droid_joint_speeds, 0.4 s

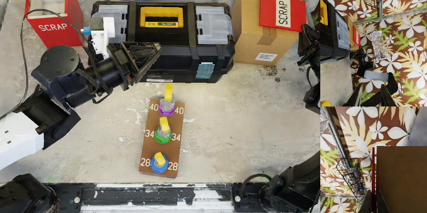R joints -29 117 42 80 -46 93, 453 -418 158, 96 28 5, 5 1 -100, 5. L joints -38 71 40 28 21 -79, 284 10 298, 52 -85 -4, -13 -12 98, 28. Camera 4 9 721, 35 -2 -94, -1 -100 2

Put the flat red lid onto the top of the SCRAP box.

[-0.06, -0.14, -0.15, 0.03, -0.10, 0.01, 1.00, -0.10, 0.24, 0.12, 0.10, -0.08, -0.01, 0.68]
